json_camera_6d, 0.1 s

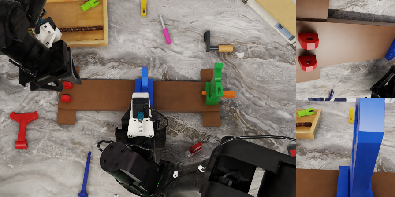R -17 15 831, -2 -80 60, 100 -1 3, 28. L -166 -33 794, 41 42 81, 90 -31 -29, 38. Camera 834, 3 -36 -93
{"right": {"position": [-0.017, 0.015, 0.831], "rotation": [0.015, -0.599, -0.800, 1.000, -0.010, 0.026], "gripper": 0.028}, "left": {"position": [-0.166, -0.033, 0.794], "rotation": [-0.133, -0.850, 0.510, 0.904, -0.315, -0.290], "gripper": 0.038}}

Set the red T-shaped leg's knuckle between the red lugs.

{"right": {"position": [-0.007, 0.015, 0.825], "rotation": [0.024, -0.599, -0.800, 1.000, 0.023, 0.013], "gripper": 0.029}, "left": {"position": [-0.225, -0.001, 0.806], "rotation": [-0.081, -0.823, 0.562, 0.975, -0.182, -0.126], "gripper": 0.039}}
